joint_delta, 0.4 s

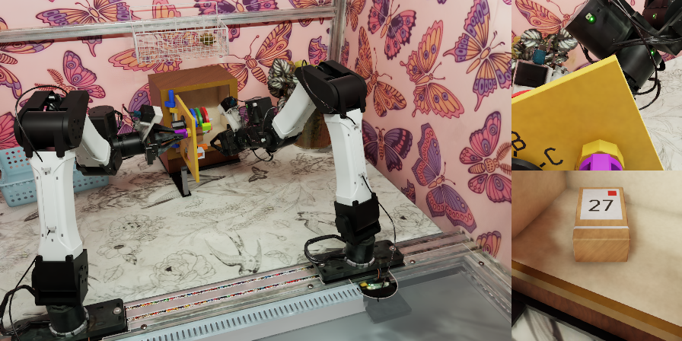R joints 18 108 52 34 -12 -5, 471 -111 122, 79 49 -36, 52 -85 -1, 59. L joints -18 110 53 56 68 25, 361 24 208, 7 -100 1, -91 -7 -42, 8. Camera -685 148 715, 82 -26 -51, -30 -95 0

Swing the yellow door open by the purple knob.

R486471471488504499501 L500499501484500502492
